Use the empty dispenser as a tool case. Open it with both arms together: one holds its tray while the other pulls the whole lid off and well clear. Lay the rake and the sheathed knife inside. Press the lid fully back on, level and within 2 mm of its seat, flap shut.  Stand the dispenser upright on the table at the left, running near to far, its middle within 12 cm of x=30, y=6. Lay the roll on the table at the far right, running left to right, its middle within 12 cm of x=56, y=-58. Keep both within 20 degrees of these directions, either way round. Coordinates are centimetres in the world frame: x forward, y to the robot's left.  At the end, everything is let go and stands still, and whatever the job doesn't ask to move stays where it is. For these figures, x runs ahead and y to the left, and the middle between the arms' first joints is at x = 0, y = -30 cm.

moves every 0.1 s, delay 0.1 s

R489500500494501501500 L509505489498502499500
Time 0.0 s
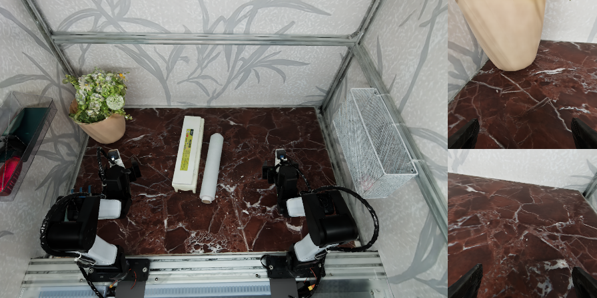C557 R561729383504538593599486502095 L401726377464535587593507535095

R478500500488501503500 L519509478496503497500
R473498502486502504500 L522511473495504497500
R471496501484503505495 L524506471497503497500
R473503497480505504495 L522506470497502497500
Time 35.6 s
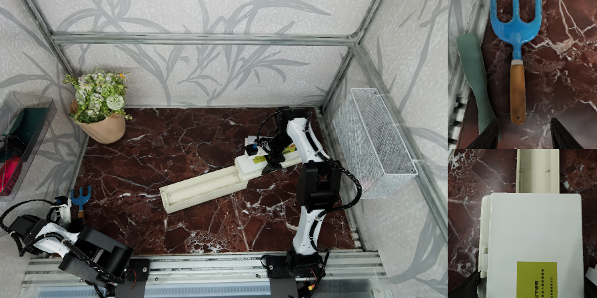C557 R537711370451585482465500594085 L375735315489589545596498528053

L478498492495488501500
L480499493496490501500
L482498495496492501500
L484498496497493501500
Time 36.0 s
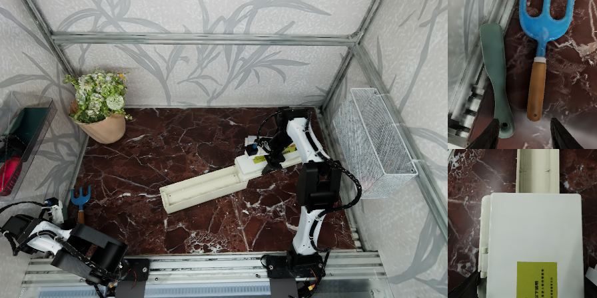C557 R537711370451585482465500594085 L370735313485591540592498539053

L484498496497493501500
L485498496497494501500
L485498496497494501500
L487498497498495501500
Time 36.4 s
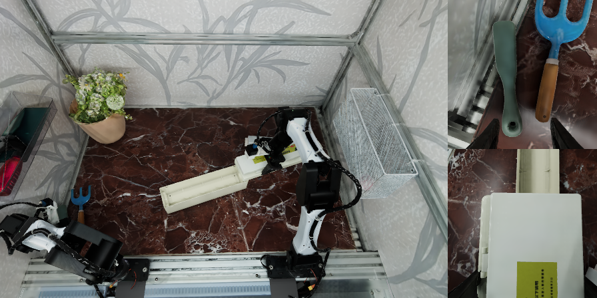C557 R537711370451585482465500594085 L367734312484592537590498544053

L490499497498496502500
L492499498499498502500
L494499498
L494499499
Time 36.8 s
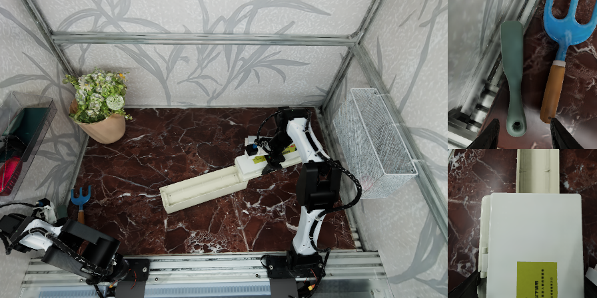C557 R537711370451585482465500594085 L365734312484592535588498547053

L495499499
L495499499
L496499499
L497499500
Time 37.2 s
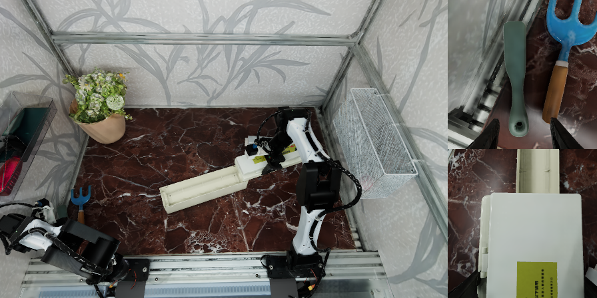C557 R537711370451585482465500594085 L364734312483592535588499547053

hold
hold
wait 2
L495506504500499501500
L489512508501499502500
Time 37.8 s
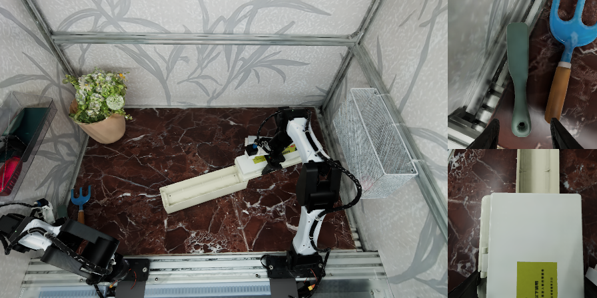C557 R537711370451585482465500594085 L363734312482592535588500548053

L488519510501499502495
L490521510501499501495
L496518508
L500517506500499500494
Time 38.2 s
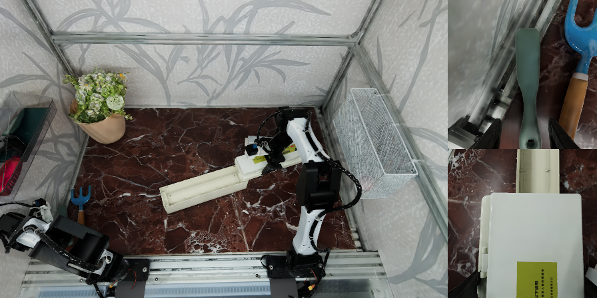C557 R537711370451585482465500594085 L359738314480592535587501549048

L502516505500499500494
L504517505
L505517504
L506513503
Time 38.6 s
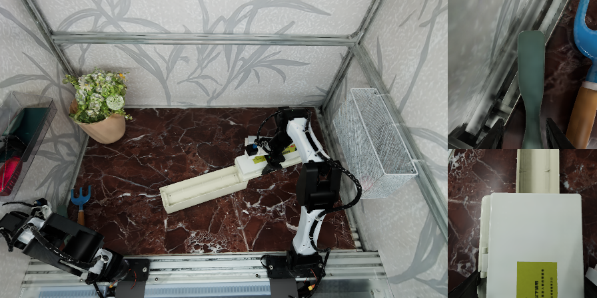C557 R537711370451585482465500594085 L357742315479591535587502550043

L507512502499501498500
L508513502499501497500
L509515502499501496500
L510513501499501497500
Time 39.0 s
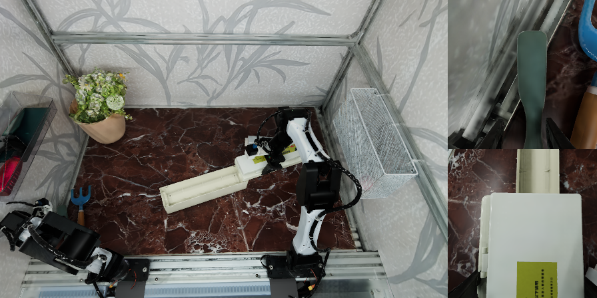C557 R537711370451585482465500594085 L357744316479591535587502549043

L510510500
L510508500
L509507500
L509507500
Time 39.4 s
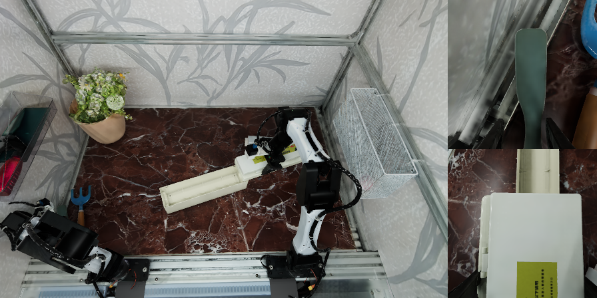C557 R537711370451585482465500594085 L357745316479592535587501549043

L509507499
L508506499
L505503499
L502501500
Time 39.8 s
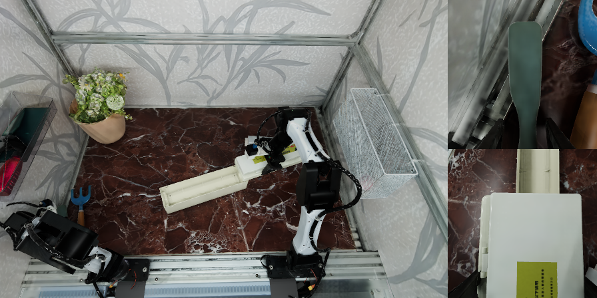C557 R537711370451585482465500594085 L359746316481592534587500549043

hold
hold
L502501500
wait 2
L502501499
L502501499
L502501499
L502501499
L502501499500500499460
L502501499500500499460
L502501499500500498479
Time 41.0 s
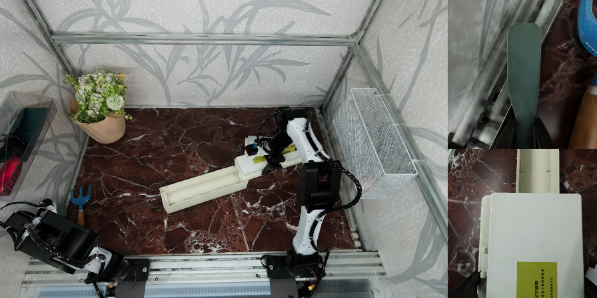C557 R537711370451585482465500594085 L359746316480592534587501549020

L502501499499500498480
L502501499499500498480
L502501500500500499480
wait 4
L504486501
L507473502
L517463505500504500490
L520457510500508502490
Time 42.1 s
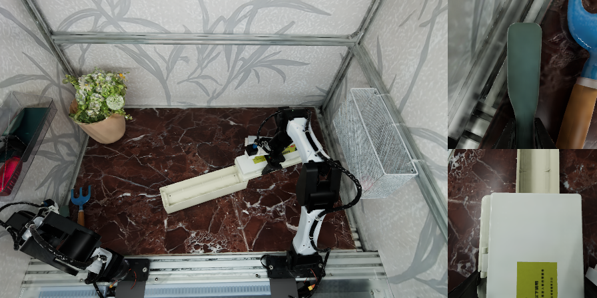C557 R537711370451585482465500594085 L363745316484593533587497549020

L526461513501513504490
L532469513501516503490
L529478510501515502490
L529480511501517503490
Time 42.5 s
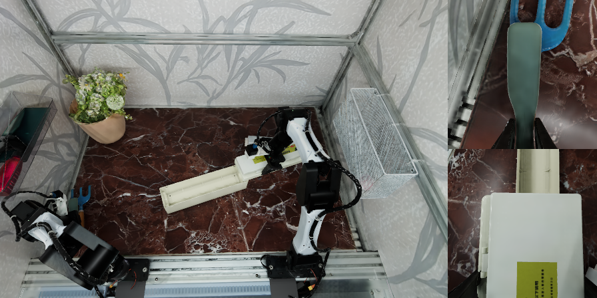C557 R537711370451585482465500594085 L373736319489593534593497537020

L531480513502518503490
L528479514503517504490
L529478514503517504490
L530478515503518504490
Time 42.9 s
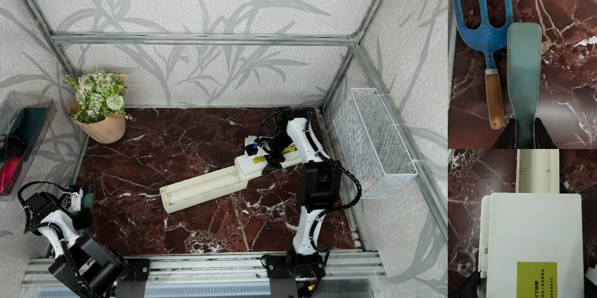C557 R537711370451585482465500594085 L384732322497594534598497519020

L526478515503516504490
L527476516504516504490
L527475517504515504490
L524477516505513504490
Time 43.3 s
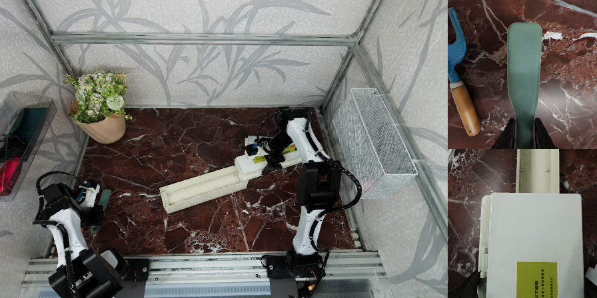C557 R537711370451585482465500594085 L396729325505594533600495499020

L526477516505514504490
L528477517505514504490
L524478517505512505490
L526478519506513504490
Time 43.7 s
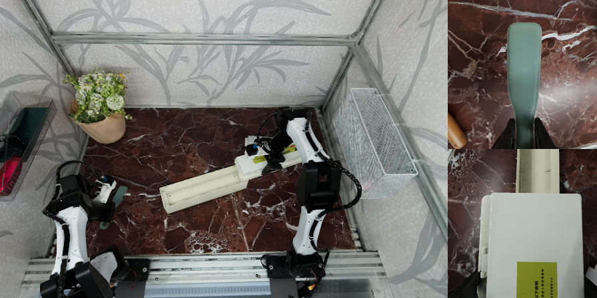C557 R537711370451585482465500594085 L408726328511595530598495479020

L528479519506513504490
L525480520506511503490
L528482521506512503490
L530484522506512502490
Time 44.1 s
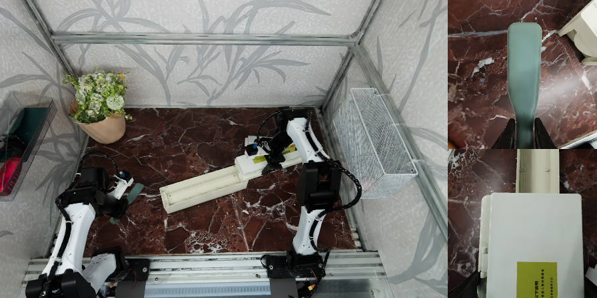C557 R537711370451585482465500594085 L419723330516595527592496461020

L527484522507511502490
L530484524508512502490
L533483527509513501490
L530484529509512501490
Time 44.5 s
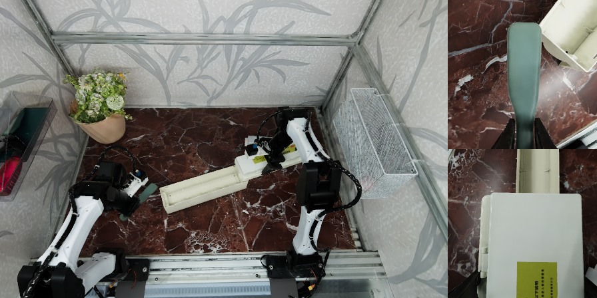C557 R537711370451585482465500594085 L429723332519596521585495447020

L534484530510513500490
L536485531510514499490
L534485530510512499490
L538485530510514498490
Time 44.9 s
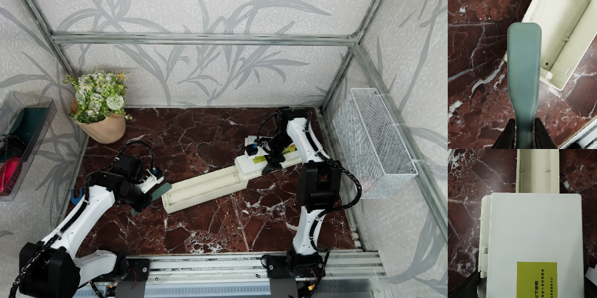C557 R537711370451585482465500594085 L439723335522596516574494433020

L541485530510515498490
L538485529510514498490
L541485529510516497490
L542485529510517497490
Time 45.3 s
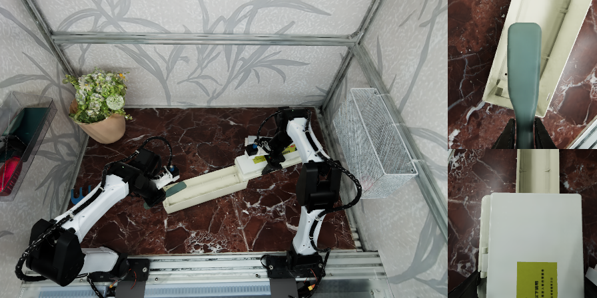C557 R537711370451585482465500594085 L450723339524596512563494422020

L540486528510516497490
L540487526510516496490
L536487524509515496490
L535487523508514495490
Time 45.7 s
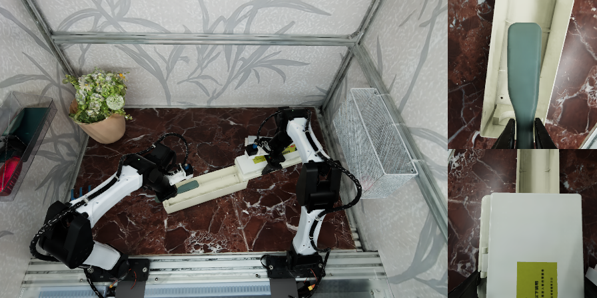C557 R537711370451585482465500594085 L460723343524597509550495414020

L532487521508512495490
L526488517507510495490
L522490516507506495490
L519492516507504495490
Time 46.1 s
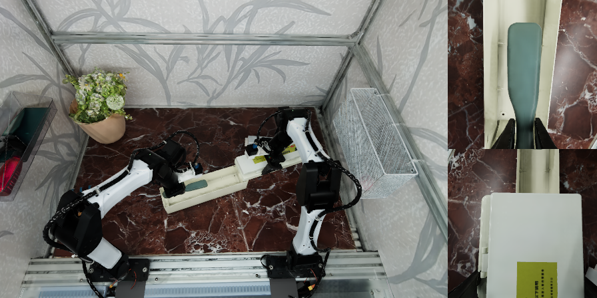C557 R537711370451585482465500594085 L467723346525596507541495409020

L518494515507503495490
L518494516507502495490
L518494517508502495490
L518494517507501495490
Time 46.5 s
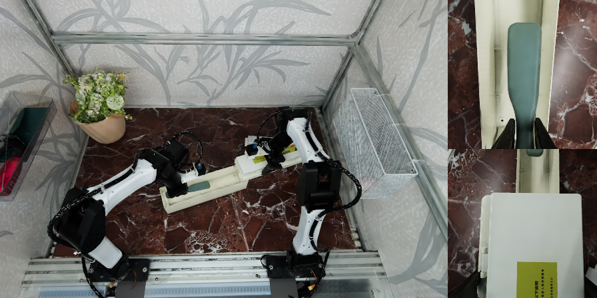C557 R537711370451585482465500594085 L469725346525597506539495408020

L517492517508501495490
L515491516507500495490
L513488516508500495490
L511488516507500495490
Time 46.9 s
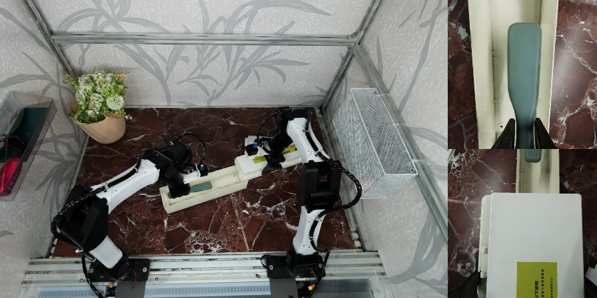C557 R537711370451585482465500594085 L470726346526597505538495407020

L511488516507500495490
L511488516507500495490
L510490514506500495490
L506493509504500497490
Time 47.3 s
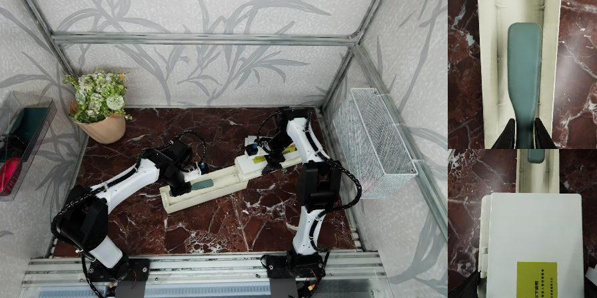C557 R537711370451585482465500594085 L472724349528596509537498407020

L503497504
L501498501
hold
hold
